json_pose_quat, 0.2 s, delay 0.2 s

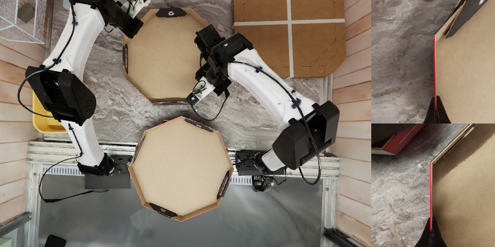R 277 -89 80, -16 16 -97, 71 70 0, 1. L 518 159 63, 26 -26 -93, -71 -70 0, 1. Camera 139 -13 739, 2 0 -100, -3 -100 0
{"right": {"position": [0.277, -0.089, 0.080], "rotation": [0.108, -0.382, -0.917, -0.044], "gripper": 0.001}, "left": {"position": [0.518, 0.159, 0.063], "rotation": [0.070, 0.907, -0.378, 0.172], "gripper": 0.001}}

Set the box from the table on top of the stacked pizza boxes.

{"right": {"position": [0.248, -0.091, 0.151], "rotation": [0.113, -0.379, -0.918, -0.040], "gripper": 0.000}, "left": {"position": [0.487, 0.160, 0.149], "rotation": [0.071, 0.911, -0.369, 0.169], "gripper": 0.000}}
